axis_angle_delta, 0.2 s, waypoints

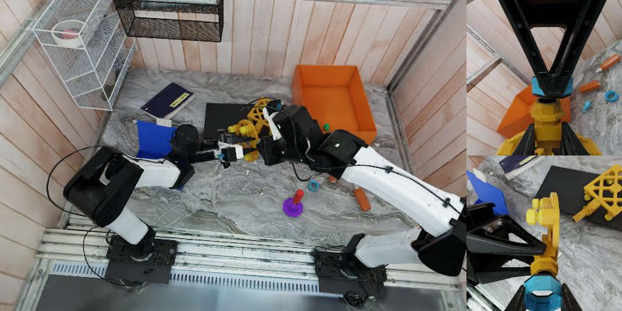R 242 -27 252, 52 46 -72, 47 -86 -21, 31. L 266 7 218, 25 -97 2, -72 -20 -67, 22. Camera -186 33 894, 52 3 -85, 7 -100 1

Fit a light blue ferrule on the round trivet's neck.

right position: 0.2 0.0 0.2; rotation: 0.78 0.40 -0.49 2.1; gripper: 2.6
left position: 0.0 0.0 0.0; rotation: 0.18 -0.80 0.58 0.5; gripper: 0.0
